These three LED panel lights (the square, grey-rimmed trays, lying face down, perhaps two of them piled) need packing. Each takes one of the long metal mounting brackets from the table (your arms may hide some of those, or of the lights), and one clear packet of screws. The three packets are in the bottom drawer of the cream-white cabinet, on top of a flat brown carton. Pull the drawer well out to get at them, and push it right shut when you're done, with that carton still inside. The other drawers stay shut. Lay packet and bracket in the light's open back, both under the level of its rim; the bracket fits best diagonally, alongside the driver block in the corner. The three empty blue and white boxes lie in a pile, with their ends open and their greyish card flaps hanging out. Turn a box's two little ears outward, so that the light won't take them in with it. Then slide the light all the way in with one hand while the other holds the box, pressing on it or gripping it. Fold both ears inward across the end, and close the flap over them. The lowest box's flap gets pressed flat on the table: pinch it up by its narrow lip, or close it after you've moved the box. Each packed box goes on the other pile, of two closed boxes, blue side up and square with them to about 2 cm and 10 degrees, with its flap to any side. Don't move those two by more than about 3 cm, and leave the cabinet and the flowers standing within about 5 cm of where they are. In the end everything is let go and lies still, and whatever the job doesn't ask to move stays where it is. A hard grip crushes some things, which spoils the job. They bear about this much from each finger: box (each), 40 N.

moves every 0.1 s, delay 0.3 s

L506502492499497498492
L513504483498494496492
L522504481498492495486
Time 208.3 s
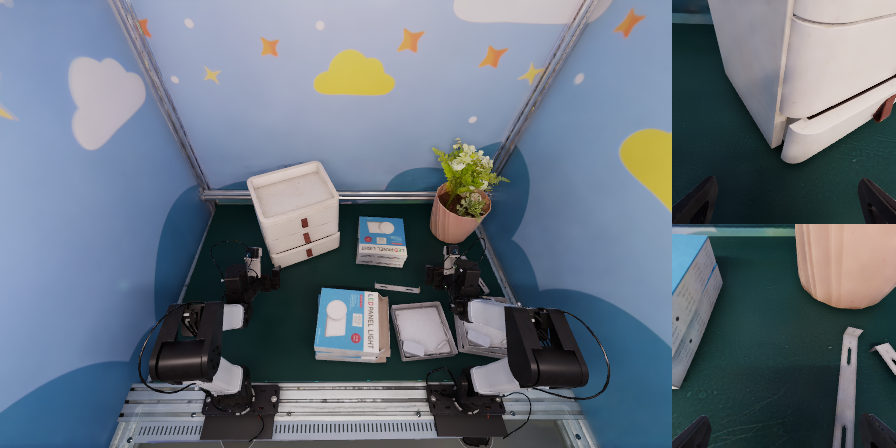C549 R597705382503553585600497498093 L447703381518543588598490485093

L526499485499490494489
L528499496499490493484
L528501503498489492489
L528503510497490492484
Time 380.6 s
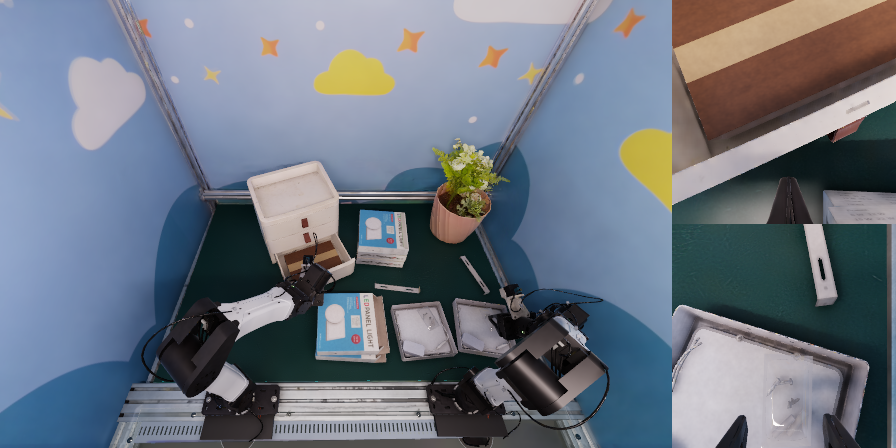C549 R633711340488579560599502516048 L485708364502579561600499498000

L481485549532499498500
L479480550534498498500
L477483547533498499500
L476485544530498500500
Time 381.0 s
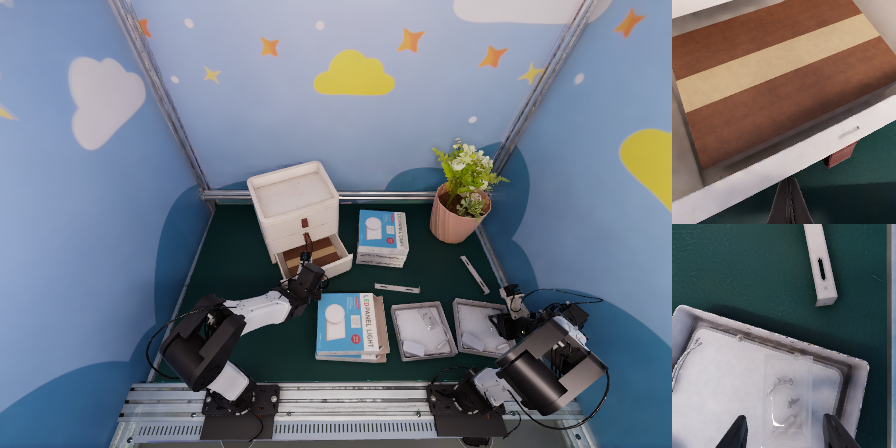C549 R633711340488579560599502516048 L482709373504566575600498497000

L476491539523499501500
L479493533516499501500
L484493527511501501500
L490489524509502500500
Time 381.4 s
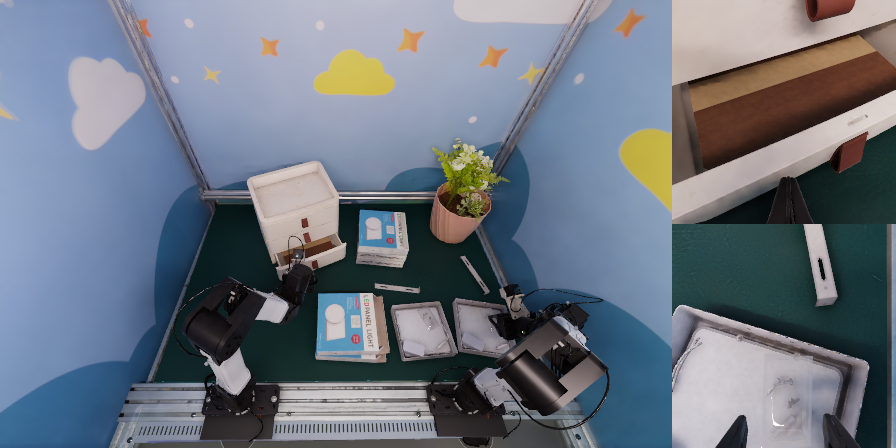C549 R633711340488579560599502516048 L474712385501549587600500499000

L493486524508502499500
L494486521507502499500
L496486519506503498500
L497487516506503498500
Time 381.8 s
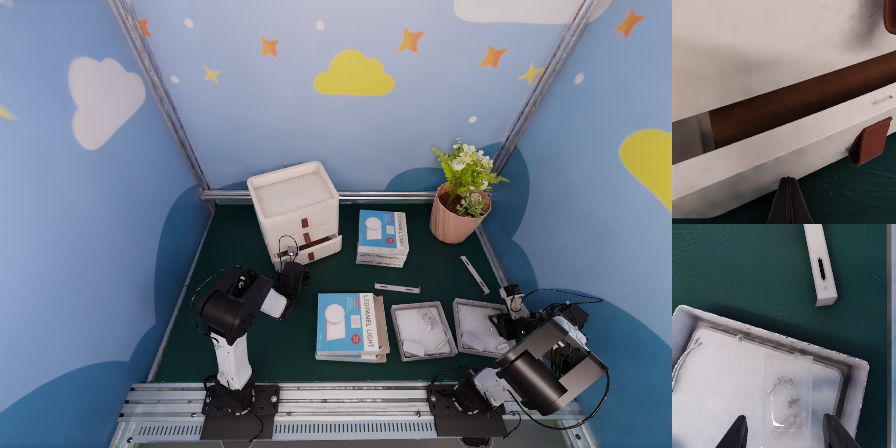C549 R633711340488579560599502516048 L469714392498545589600502501000

L497488514506503498500
L497490514505502499500
L497490514505502499500
L497490514505502499500
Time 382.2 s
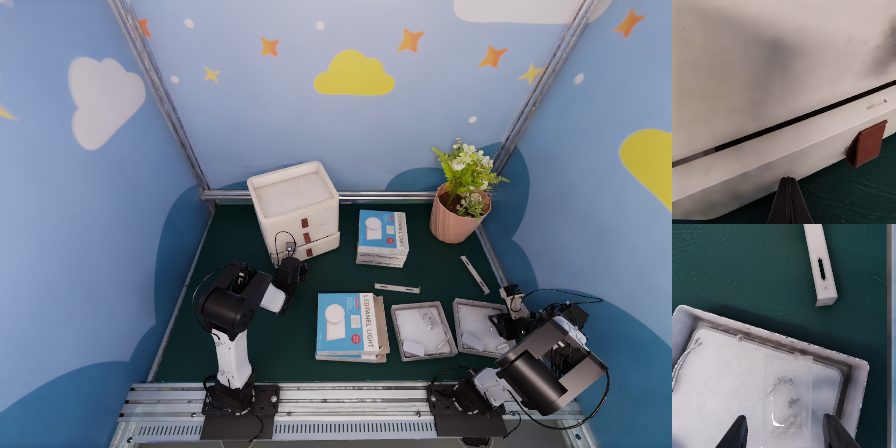C549 R633711340488579560599502516048 L468713395499545590600501500000

L497491510504502499500
L498491508504502499500
L499491506504502499500
L499491506504502499500
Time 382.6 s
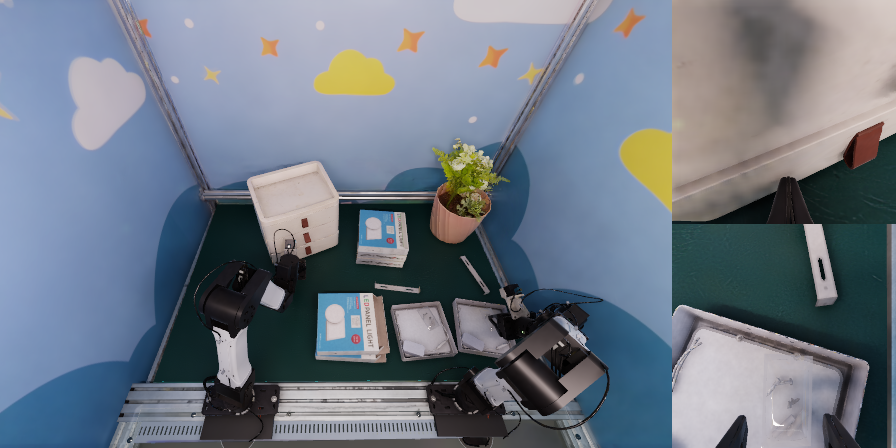C549 R633711340488579560599502516048 L467713397499544590600501501000

L499492505504502499500
L499492505504502499500
L499492505504502499500
L499493504504501499500
L500494503503500500500
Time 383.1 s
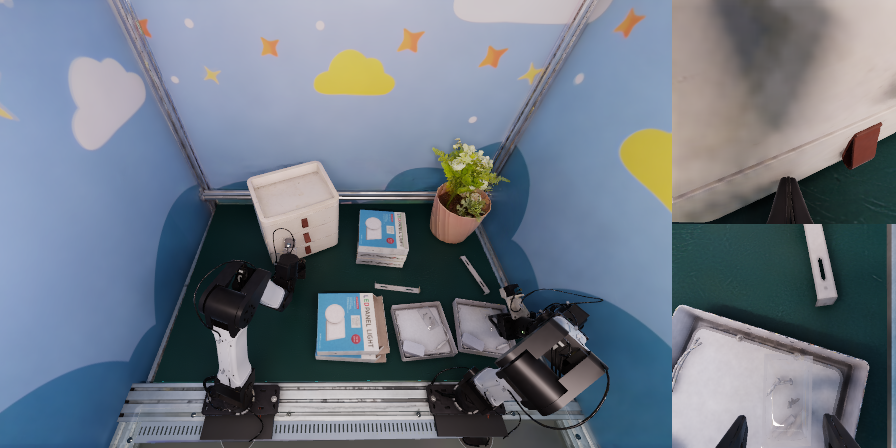C549 R633711340488579560599502516048 L467713398500544590600501499000

L500495502
L499495502
L499496501
L499497501
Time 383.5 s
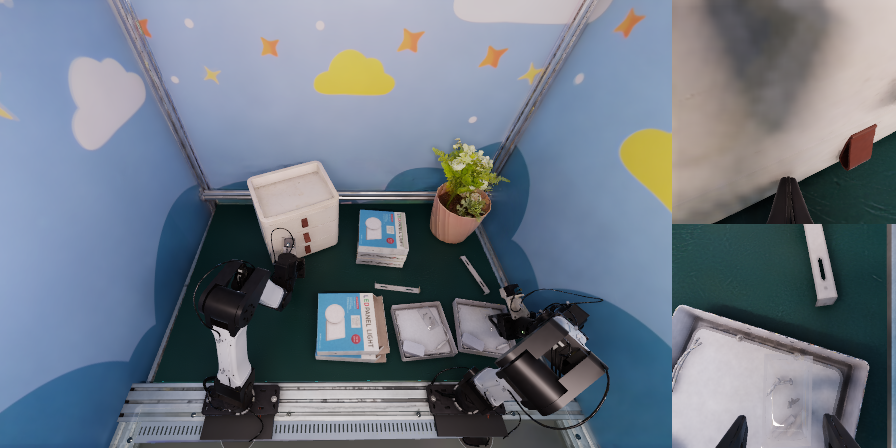C549 R633711340488579560599502516048 L467712398501542591600501498000

L499498501
hold
hold
hold
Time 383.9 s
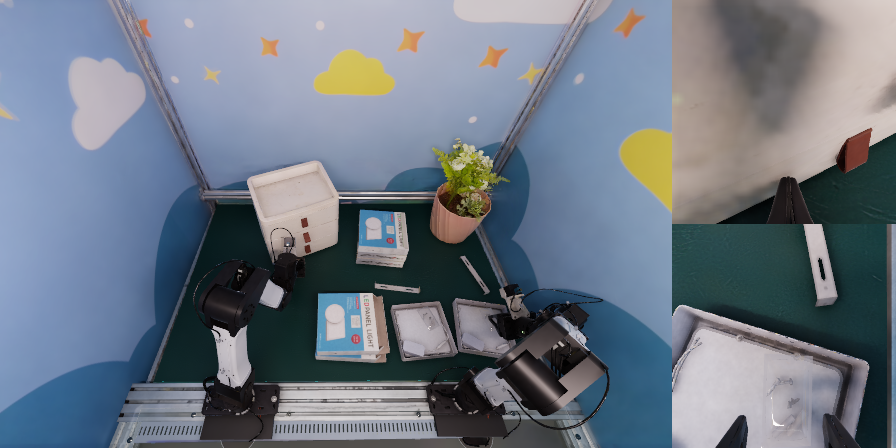C549 R633711340488579560599502516048 L467711399502541591600501498000

R496490498499500502500 L504495487499499500500
R492479497498500504500 L508490475498499501500
R485474496497501504500 L512489462494501501514
R480474497495502504500 L517493453489504501508
R468483494491503506495 L518504448481507502512
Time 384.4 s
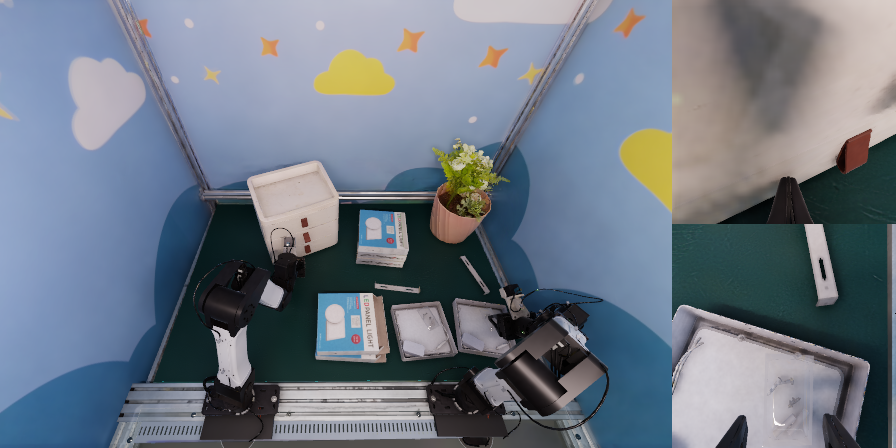C549 R632709340488579560599503516048 L467709398499540592600501500000

R460490492488505508495 L516515445475509503507
R458494490486506508494 L515519443472511503518
R458497488485507508494 L517521440471513502513
R457501487484508509494 L519520439471514501519
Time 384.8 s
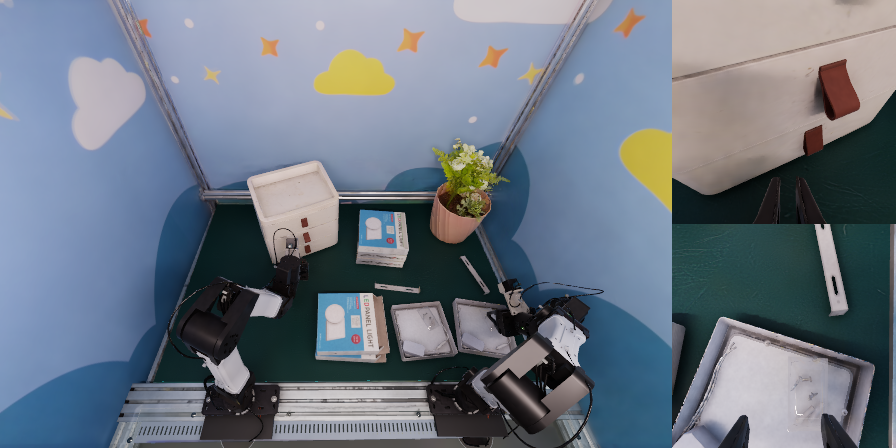C549 R623700339486581557598505517043 L474698387505542590600500495019

R458503486484509509495 L521517440472515500514
R458504486484509508494 L522512442473515500520
R458505486484510508494 L522506444474514499513
R458507486484510507494 L522504443474514499519
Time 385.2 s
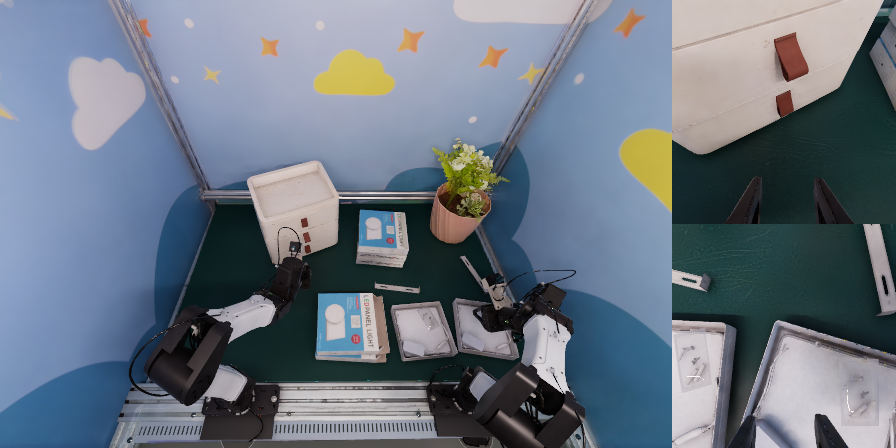C549 R611698338483585550598510516036 L478696375514555583599498485041

R459507486484510507495 L521503442475514499513
R460507486484510506494 L521504443476514499518
R461506488484510505495 L521503444477514499512
R477505491488510503500 L513508455480510500507
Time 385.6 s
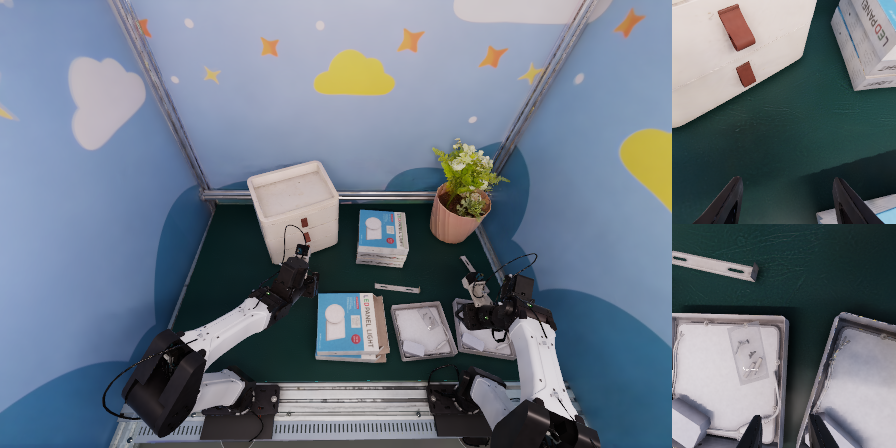C549 R595697336477589540597519515028 L486691365525565572596492474066

R478503493489509502495 L512513460483509500506
R475502495490507501495 L512517463485508499505
R464500495490502501494 L516523457484510499507
R462498497491502501500 L517527452483511499505
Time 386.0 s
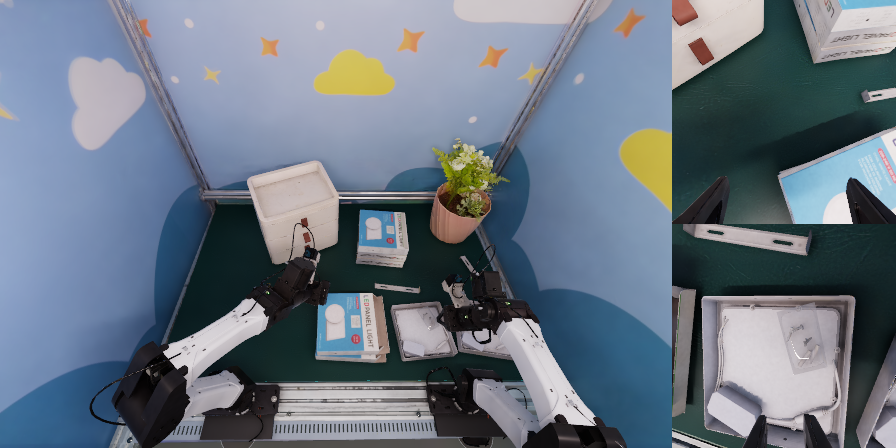C549 R584699332473592530596525510022 L492688356534571561593486466080

R462496500491504501494 L516534448481511500508
R461496501492505502495 L514539446480511501506
R460496503492508502495 L507533456482508501500
R458495504492510503500 L500526468486505502500
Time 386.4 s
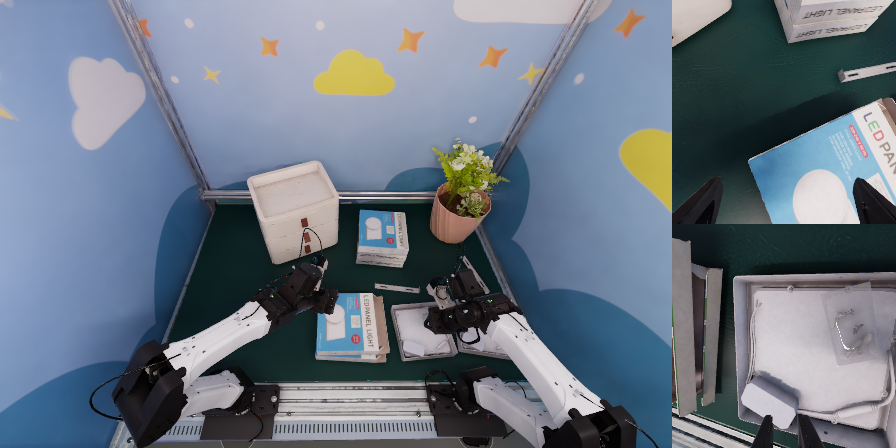C549 R568700328469594515595529512014 L500692347542575551588479458090

R459495505493509503500 L495520477488502503500
R463495506495507503500 L494519479490502504500
R468495505497505504500 L494519480490502504500
R477495506498504503500 L494519480490503504500
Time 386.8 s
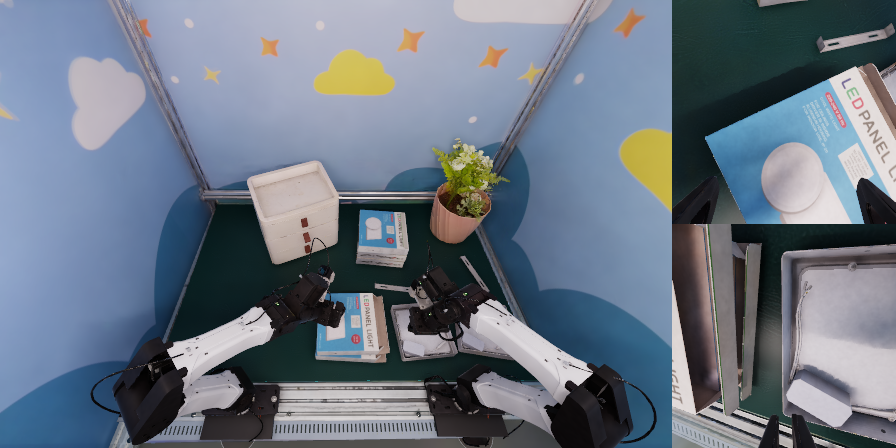C549 R557700326469595506595531508010 L503695342545577546586475456091

R480495506499504503495 L494517482491502504500
R481495506499503502495 L494512486494502503500
R480496504499502502500 L496507492496501502500
R481496505499502502500 L498503497
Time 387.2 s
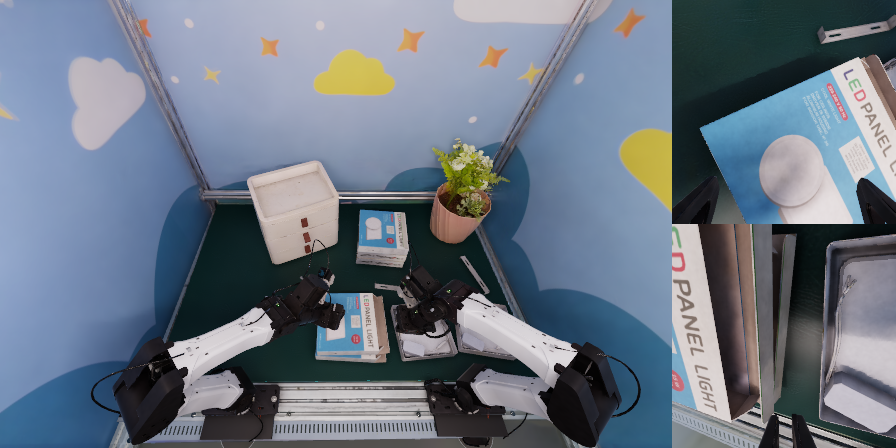C549 R550700325467594502594533503002 L502698339544580541586474457091

R483496505499502502500
R484496505 L500498501
R484496504499501502500 L500498502
R484496504 L501498502
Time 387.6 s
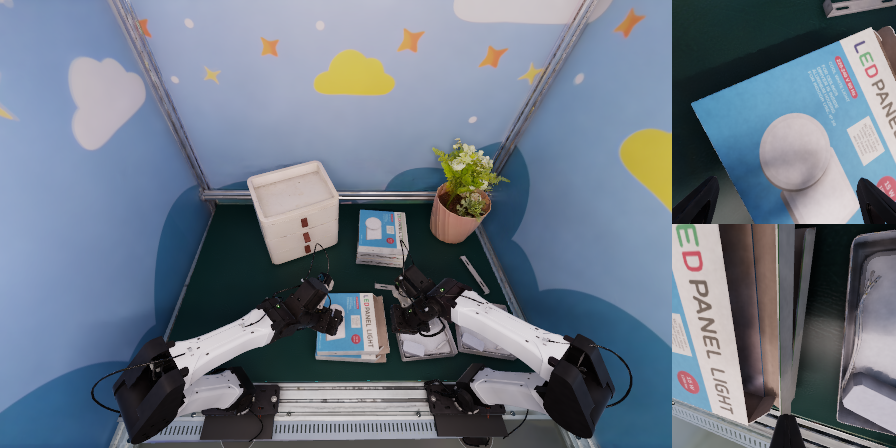C549 R547700325466594500594534502000 L501700337543582537586474457091

R487496505 L501498502
R490496505 L501498502
R492497505 L501498502
R493497505 L501498501
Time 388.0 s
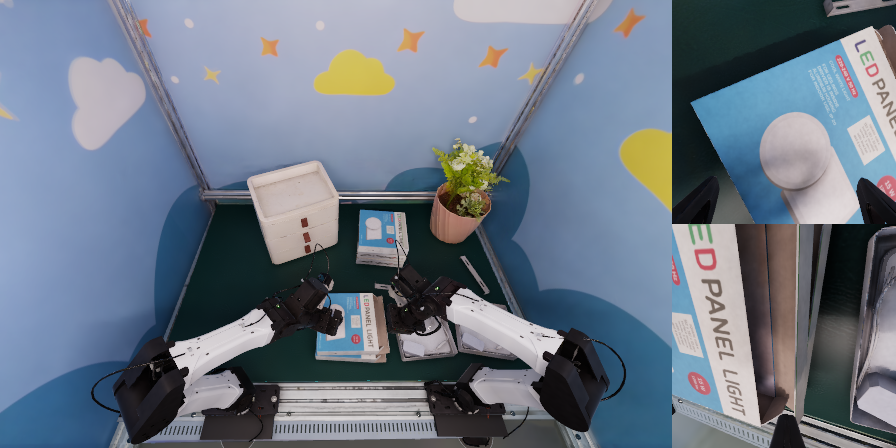C549 R544700325465594498594535501000 L501700337543582537586475457091

R493497505 L501498501
R493497505 L501498501
R494498505 L501498501
R497499503 L501498501
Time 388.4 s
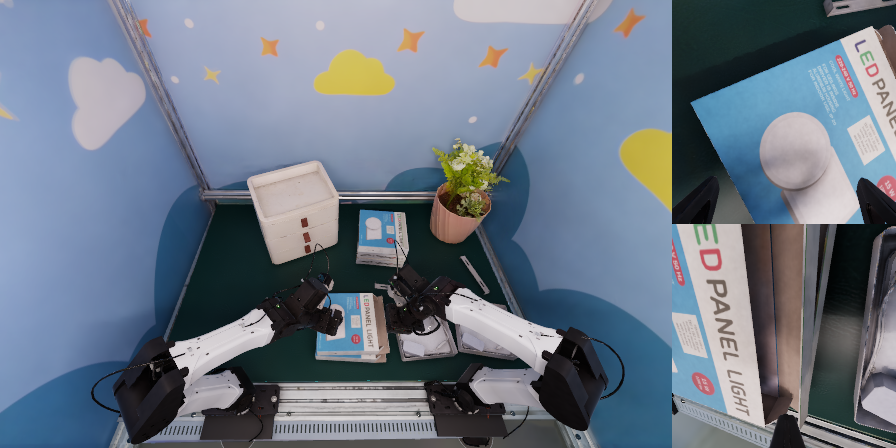C549 R543700325464593498593536501000 L501700337543582537586475457091

R499500502 L501498501
L501498501
L501498501
L501498501
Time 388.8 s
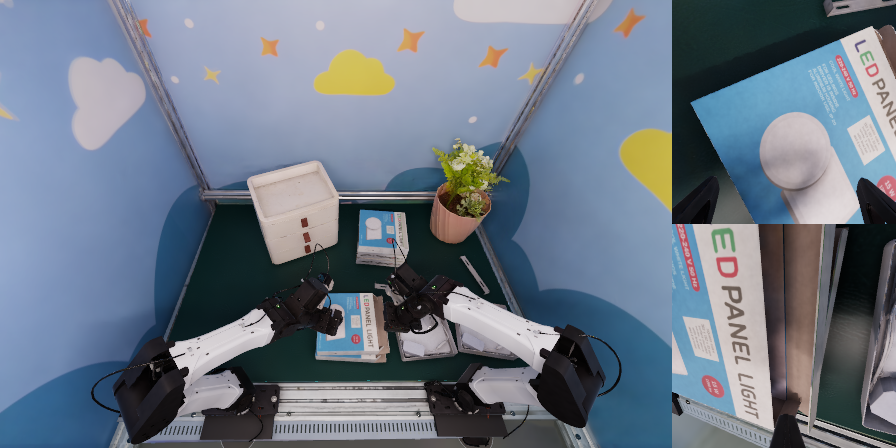C549 R542699326464593499593537501000 L501700337543582537586475457091

L501498501
hold
R500504500 L501506499
R499508499 L501512498502500499500
R498512498 L499520495
R499516497 L496527493
R500519496499501500500 L496521495500500502500
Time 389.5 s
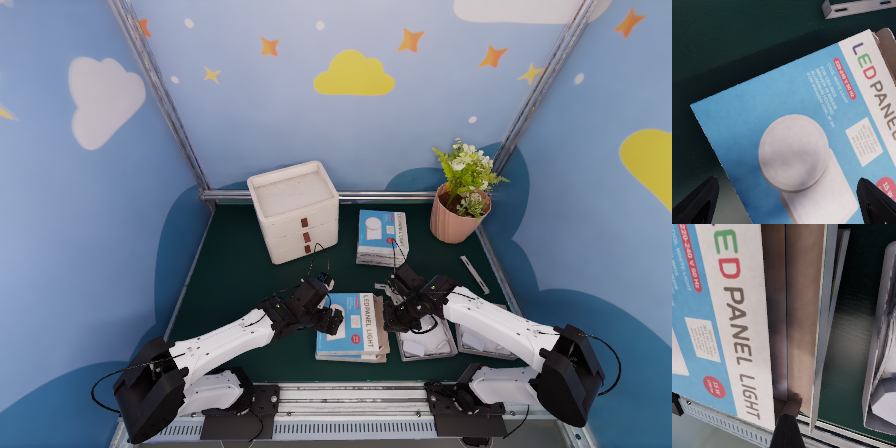C549 R541699326463593500593537501000 L502700337544581539586474456091

R500520497 L497515498
R496527495 L493516496498499504500
R493534493500501500500 L486522491496499508500
R497529483499500499500 L481527488494499511500
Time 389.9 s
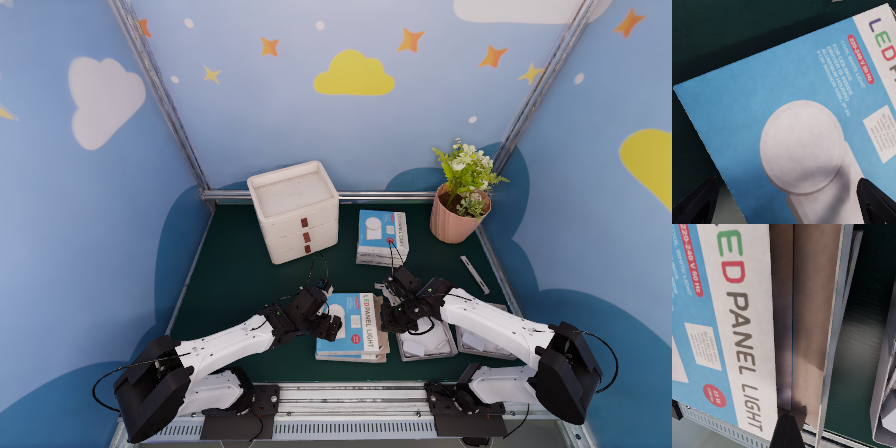C549 R539702326462593500593538501000 L501705335545581538585473455091

R502517478 L477529485493499513500
R504506479 L474532482492500515500
R507501480 L468538479490500518500
R511501482 L463543475488500520500
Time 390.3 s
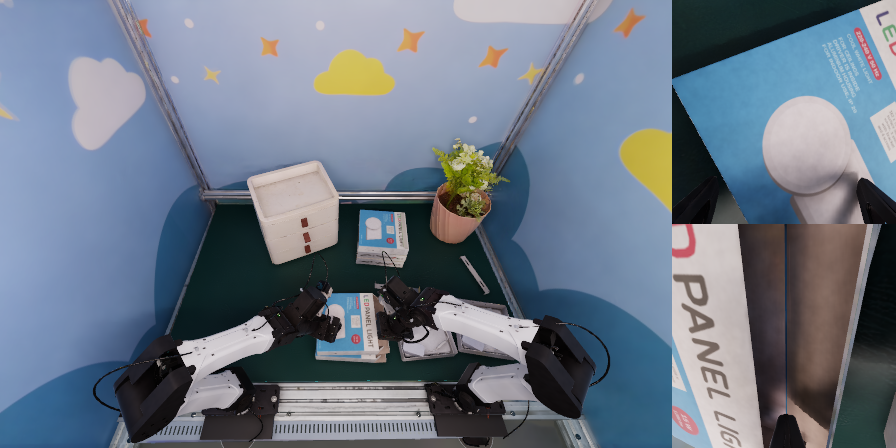C549 R538710322463593498593537502000 L500707335544582538586474456091

R515503482499502498500 L458548472487500523500
R514506486498502497500 L459547472487500522500
R513507489497502497500 L459547473487500522500
R509508504498500497500 L460545473487500522500
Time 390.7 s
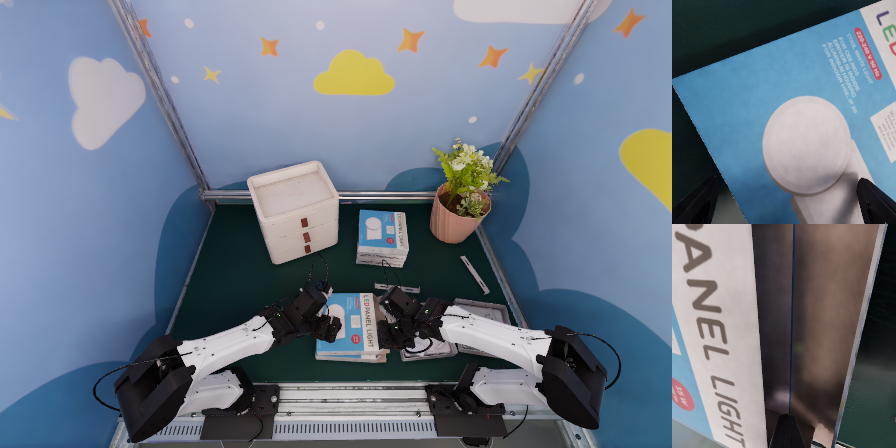C549 R538708317461592501592539503000 L500707335544581538586474456092

R507508518498499497500 L460545473487500522500
R505508529498498497500 L460544473487500522500
R501503537 L460544473487500522500
R498499536500496501500 L460544473487500522500
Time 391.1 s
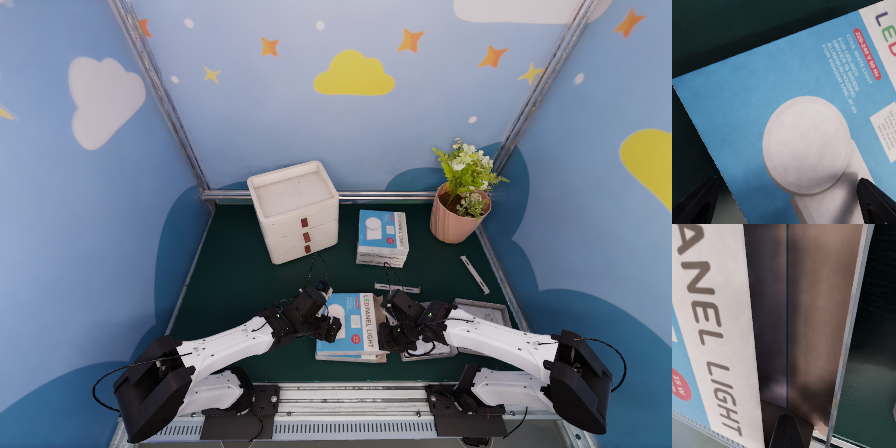C549 R539710320463593501593537500000 L500707335545581538586474456092

R498499535500496501500 L460544473487500522500
R499500534499497501500 L460544473487500522500
R500501534499497501500 L460544473487500522500
R501501533498497501500 L460544473487500522500
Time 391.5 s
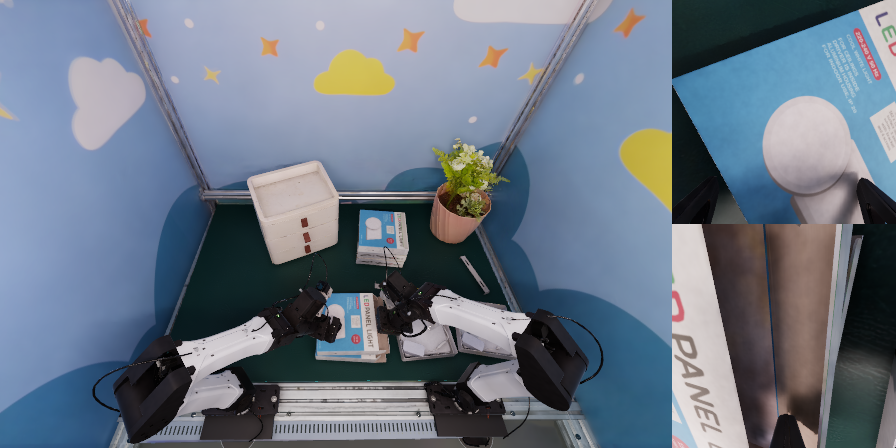C549 R538711332464593501593536499000 L500707335545581538586474456092

R502501529498497501500 L460545473487500522500
R502501519497497500500 L460544473487500522500
R503501513497497500500 L460545473487500522500
R504501510497497500500 L460544473487500522500
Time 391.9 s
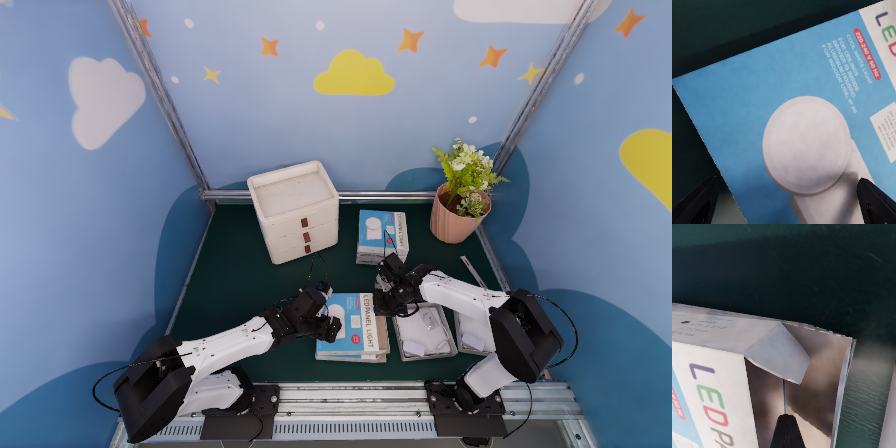C549 R537710345464593503593536499000 L500707335545581538586474456092

R505502508497498500500 L460544473487500522500
R506502506497498500500 L460544473487500522500
R506502505497498500500 L460544473487500522500
R506502505497498500500 L460544473487500522500
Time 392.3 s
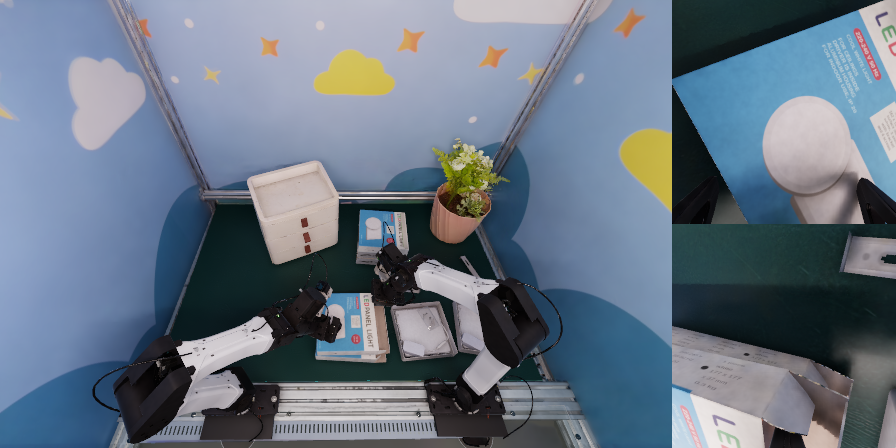C549 R536710351464593502593536500000 L500707335545581538586474456092

R506502505497499500500 L460545473487500522500
R508502503 L460545473487500522500
R510501503 L460544473487500522500
R509501501 L460544473487500522500
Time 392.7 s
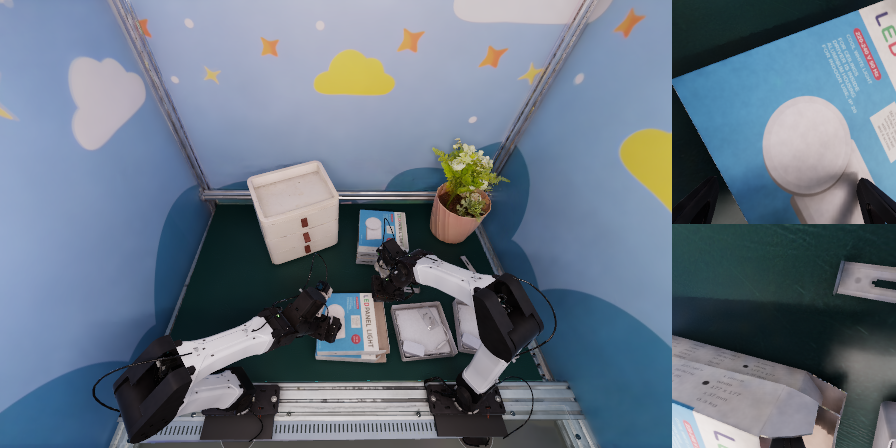C549 R537710353464593501593536501000 L500707335545581538586474456092

R506501500 L460545473487500522500
R504502497498498501500 L460544473487500522500
R503502497498498501500 L460544473487500522500
R503502497498499501500 L460545473487500522500
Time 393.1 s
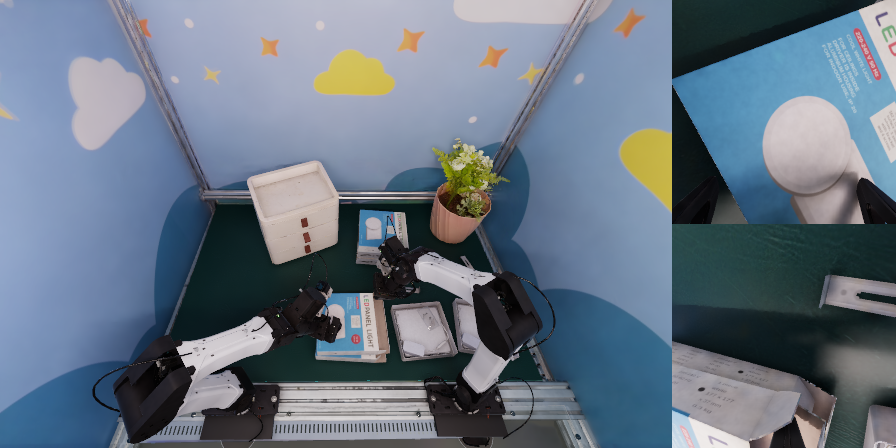C549 R539710355464593502593536500000 L500707335545581538586474456092

R503502497497499501500 L460545473487500522500
R503502497 L460545473487500522500
R503502496 L460545473487500522500
R501501497 L460545473487500522500
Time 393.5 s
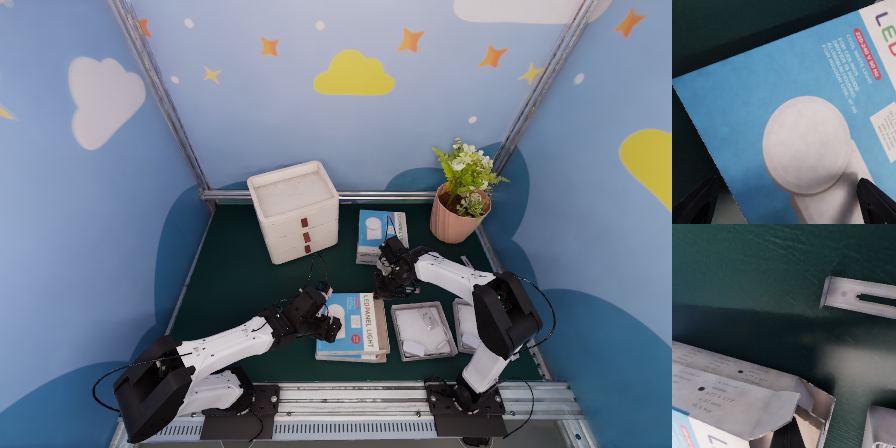C549 R539710355464593502593536501000 L500707335545581538586474456092

R501500498 L460545473487500522500
L460544473487500522500
L460545473487500522500
L460544473487500522500
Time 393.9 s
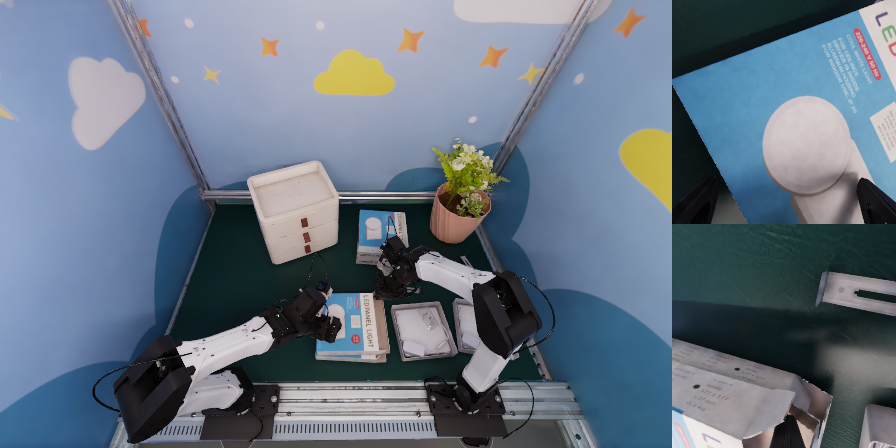C549 R539710355463593499593537501000 L500707335545581538586474456092

L460544473487500522500
L460544473487500522500
R505488495499500499500 L460544473487500522500
R510475490497500498500 L460545473487500522500
R514463493499501498506 L460545473487500522500
R516454499502501498506 L460545473487500522500
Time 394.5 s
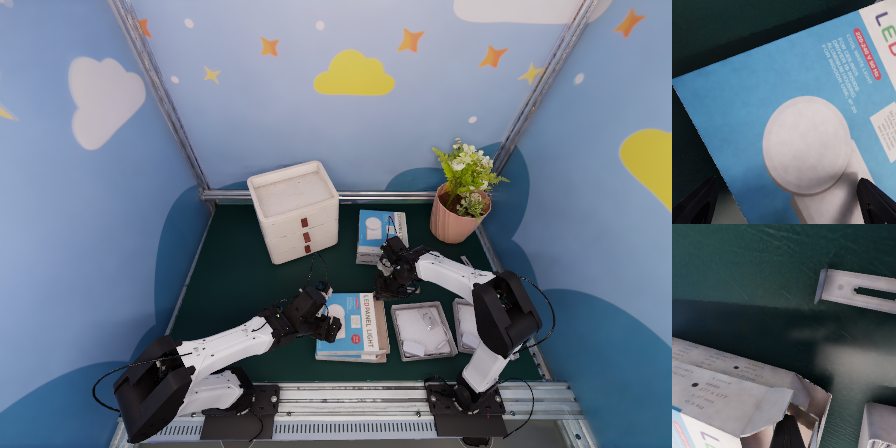C549 R540711354464593498593536500000 L500707335545581538586474456092

R523458506506502495507 L460544473487500522500
R531466511509503491506 L460545473487500522500
R540477512509504487507 L460544473487500522500
R544482514510505485506 L460545473487500522500
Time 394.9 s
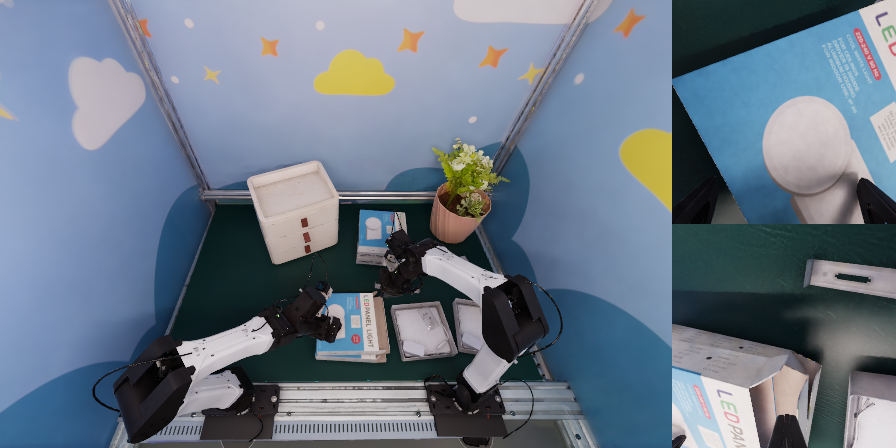C549 R544699355465594500594535499003 L500707335545581538586474456092

R545486515510505485506 L460544473487500522500
R546488516511505484500 L460545473487500522500
R545493517512505485506 L460544473487500522500
R543497518512505485505 L460545473487500522500
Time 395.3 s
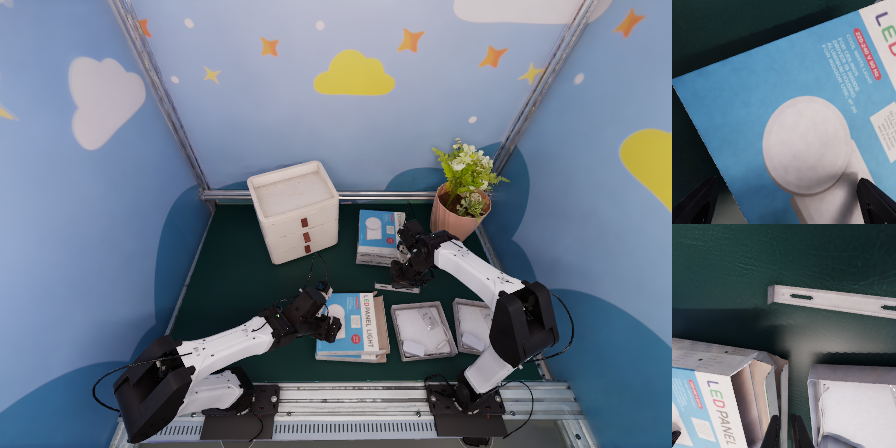C549 R557696360477597507597524495010 L500707335545581538586474456092

R539506517512504487505 L460545473487500522500
R536516516511504488500 L460545473487500522500
R530522512509503489500 L460545473487500522500
R524521512509502491500 L460544473487500522500
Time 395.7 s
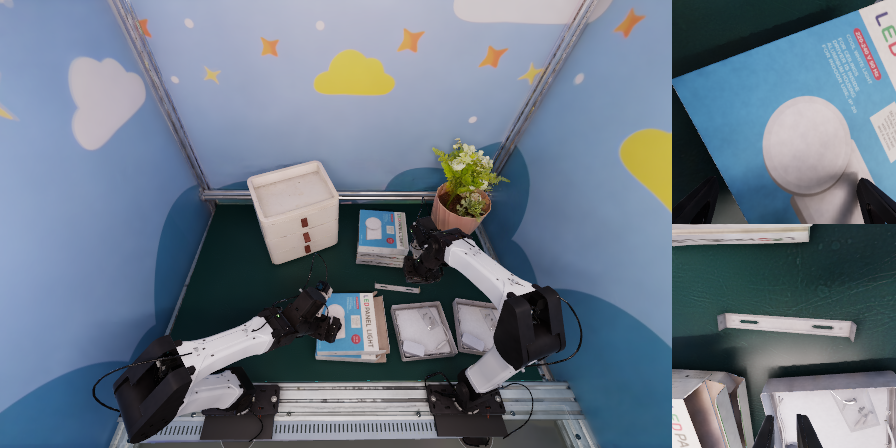C549 R569697364489598515599512491017 L500707335545581538586474456092

R519518511508502492500 L460544473487500522500
R513511510507501494500 L460544473487500522500
R512509510507501495505 L460544473487500522500
R511510509506501495505 L460544473487500522500
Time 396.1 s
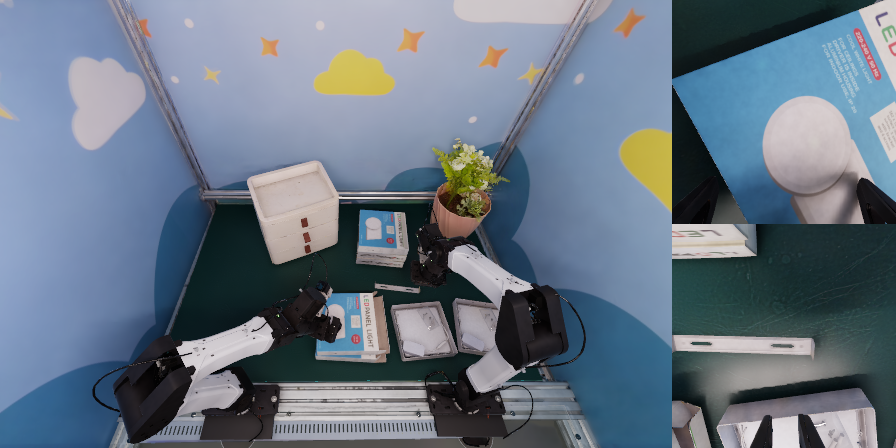C549 R575704365496598518599506489017 L500707335545581538586474456092

R511512506505502495500 L460545473487500522500
R510511505504502495500 L460545473487500522500
R509511505504502496500 L460544473487500522500
R510511505503502496500 L460545473487500522500
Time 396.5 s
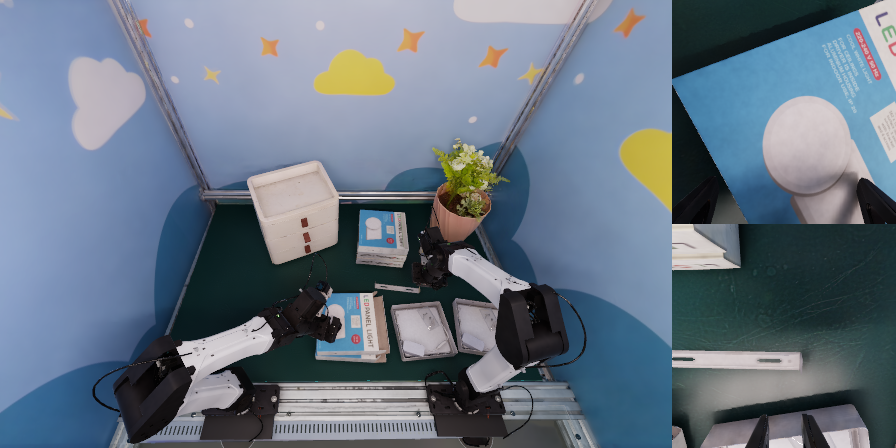C549 R577706366498598522599504489022 L500707335545581538586474456092

R510512504503501496500 L460545473487500522500
R509511504502501496500 L460545473487500522500
R507508503502501496500 L460544473487500522500
R506506503502501496500 L460544473487500522500
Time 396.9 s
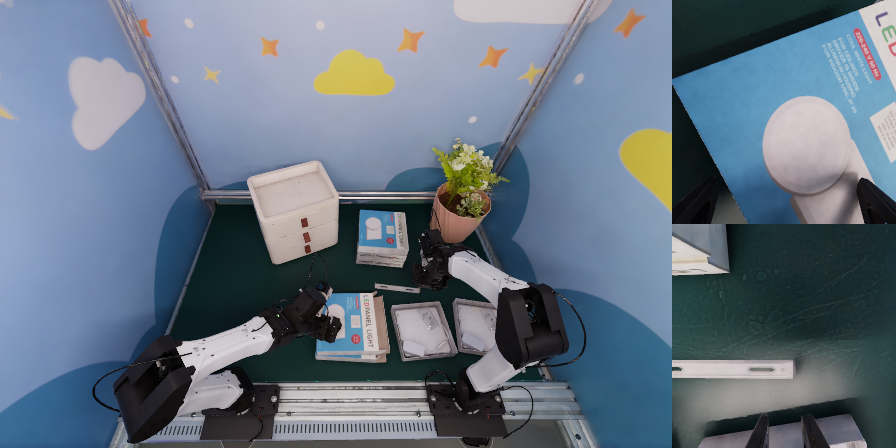C549 R579709367500597523599503488022 L500707335545581538586474456092

R505504502502501496500 L460545473487500522500
R505504501502501497500 L460544473487500522500
R505504501502501497500 L460545473487500522500
R505504500501501497500 L460545473487500522500
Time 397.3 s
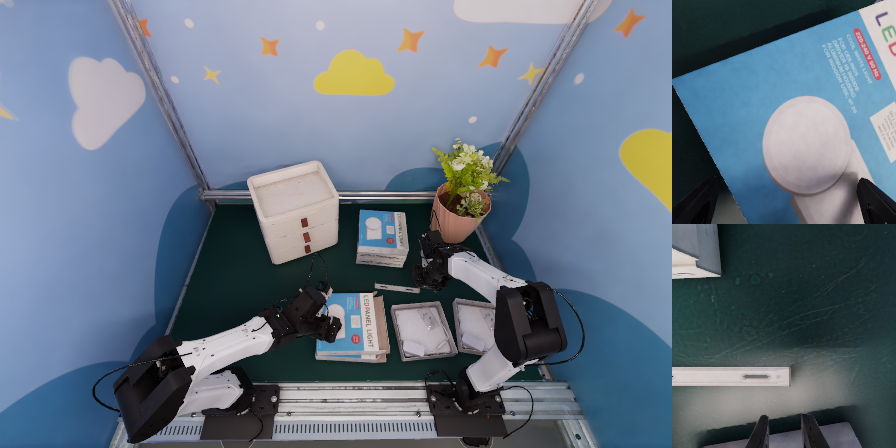C549 R579710368501597524599502488022 L500707335545581538586474456092

R504503501501501497500 L460545473487500522500
R502501501 L460544473487500522500
L460545473487500522500
L460544473487500522500
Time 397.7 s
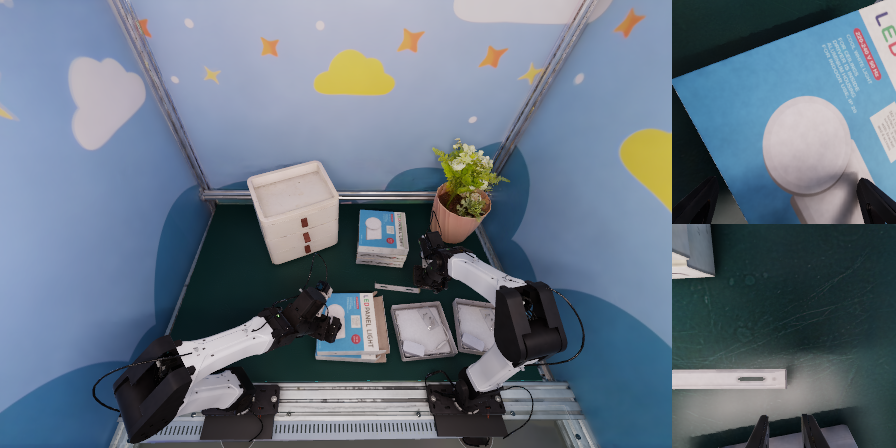C549 R580711368503597524599501487022 L500707335545581538586474456092

L460545473487500522500
L460544473487500522500
L460545473487500522500
R498507502 L460545473487500522500
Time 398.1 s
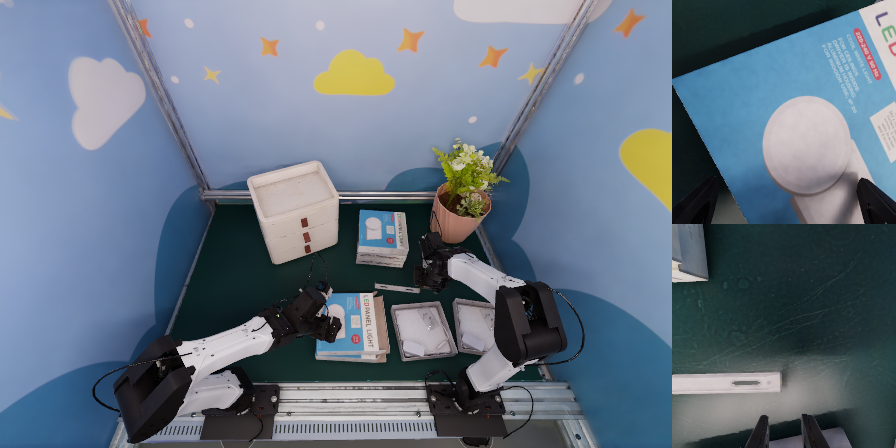C549 R581711368504597525599499487022 L500707335545581538586474456092

R497514503500500501500 L460545473487500522500
R497514503 L460545473487500522500
R497514502 L460544473487500522500
R497511503 L460545473487500522500
R497511503 L460544473487500522500
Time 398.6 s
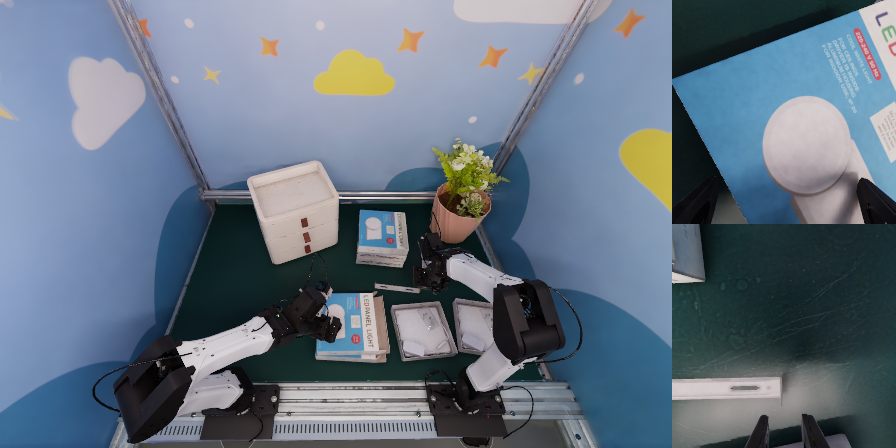C549 R581714368504597524599499487022 L500707335545581538586474456092

R497509502 L460544473487500522500
R497508502 L460544473487500522500
R497507502 L460545473487500522500
R497508501 L460545473487500522500
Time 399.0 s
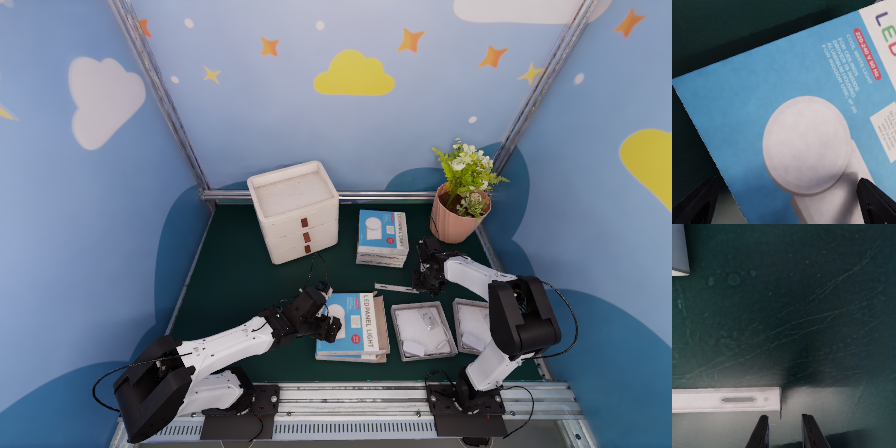C549 R581718368504597524599499487022 L500707335545581538586474456092

R497509501 L460545473487500522500
R497507501 L460544473487500522500
R497505501 L460545473487500522500
R497502501 L460545473487500522500
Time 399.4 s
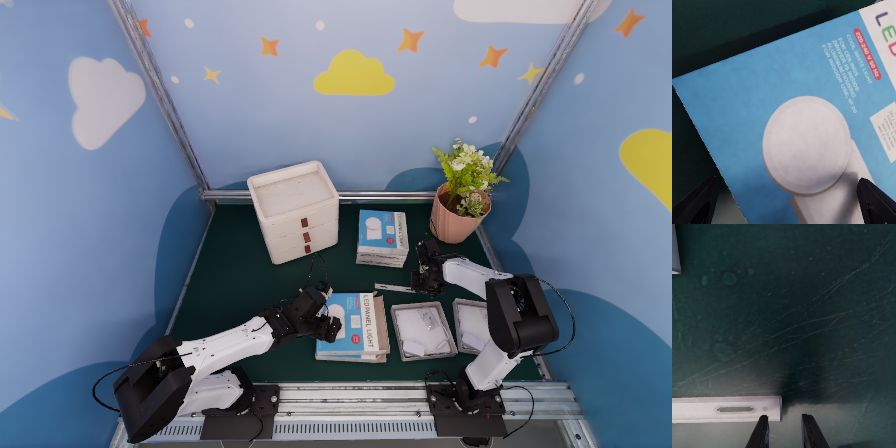C549 R581721368504597525599499487022 L500707335545581538586474456092

R497501501 L460545473487500522500
R497501501 L460545473487500522500
R497501500 L460545473487500522500
R497501500 L460544473487500522500
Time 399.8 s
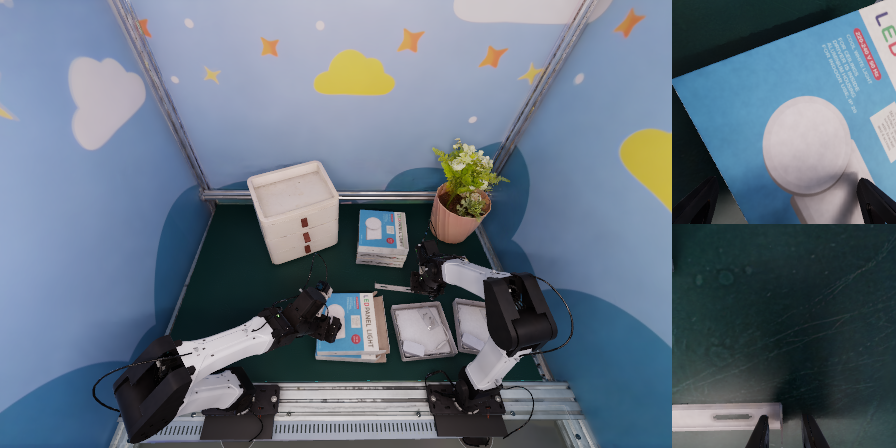C549 R581721369504597525599499487022 L500707335545581538586474456092

R497500500 L460545473487500522500
R497500500 L460545473487500522500
R498500500 L460544473487500522500
L460544473487500522500
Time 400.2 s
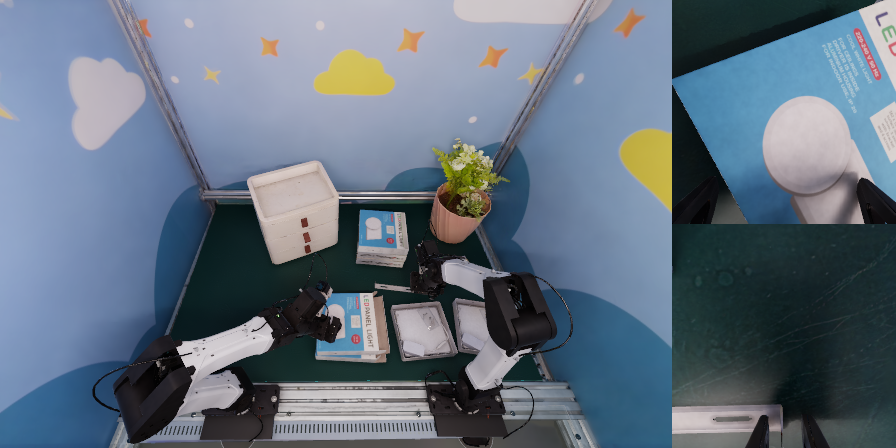C549 R581722369504597525599499486022 L500707335545581538586474456092

L460544473487500522500
L460545473487500522500
R499499500500499500479 L460545473487500522500
R499499500500499500479 L460544473487500522500
R500499500500499500493 L460544473487500522500
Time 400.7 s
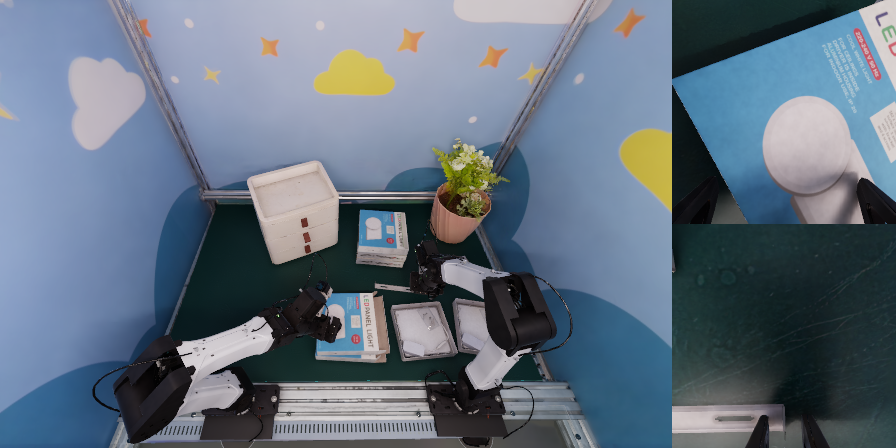C549 R580722369504597525599500487022 L500707335545581538586474456092

L460545473487500522500
L460544473487500522500
L460545473487500522500
R502486495498500499500 L460545473487500522500
